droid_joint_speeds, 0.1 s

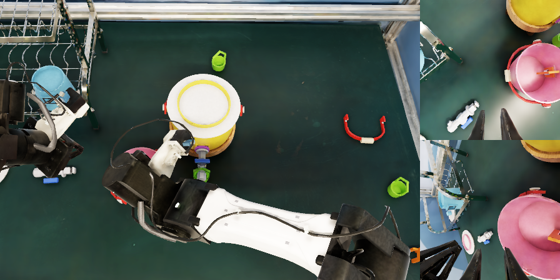R joints 64 107 76 -13 24 94, 289 111 146, 66 40 -64, -36 -57 -73, 27. L joints -3 82 61 -44 22 33, 323 226 148, 37 -39 -85, -66 -75 6, 18. Camera -4 4 866, 43 -6 -90, -3 -100 5

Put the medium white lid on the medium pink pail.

[-0.05, 0.03, 0.12, -0.26, -0.13, -0.42, 0.71, 0.48, 0.01, -0.28, 0.34, 0.13, 0.09, 0.81]
